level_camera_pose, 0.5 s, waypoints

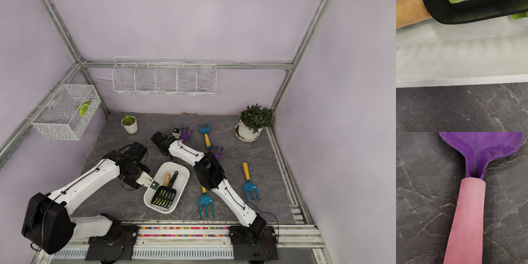R -114 867 572, 16 79 59, 97 -2 -23, 55. L -251 782 333, 8 99 13, -48 15 -87, 51. Camera 889, 1 78 63, 100 -2 0
R472717393516579559597498477055 L437696333508599513452515413051

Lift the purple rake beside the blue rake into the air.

R473718395517577561597499474056 L437696333508599512452514413052
